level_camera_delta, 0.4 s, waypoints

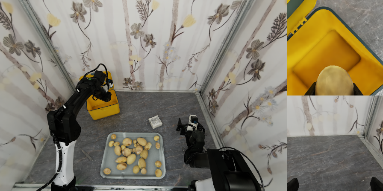R 282 672 406, 11 15 98, 99 -1 -11, 95. L -256 649 570, 8 93 36, 91 7 -40, 44. Camera 803, 1 73 68, 100 -1 0

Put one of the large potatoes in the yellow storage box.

R500500500 L492511525510488494495
